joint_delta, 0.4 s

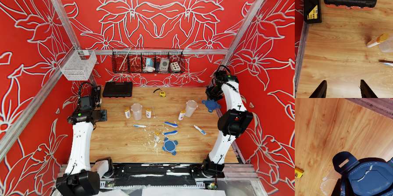R joints -11 117 122 -81 0 55, 426 -388 204, 24 -4 -97, -89 -40 -21, 8. L joints 11 63 66 -60 3 6, 272 351 229, 55 6 -83, 9 -100 -1, 51. Camera -128 62 873, 65 0 -76, 0 -100 0

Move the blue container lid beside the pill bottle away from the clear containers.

R470596375602502503494 L500500500500500500501
